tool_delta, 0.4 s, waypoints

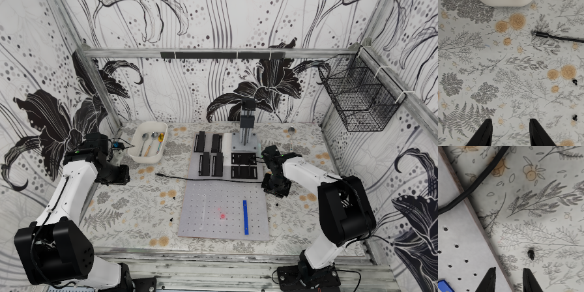R 208 808 435, 5 99 11, 91 0 -41, 25. L -371 693 437, 1 94 34, 100 0 -5, 38. Camera 869, -1 76 65, 100 2 0

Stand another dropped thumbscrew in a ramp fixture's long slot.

R487524508500480496501 L500500500500500500501
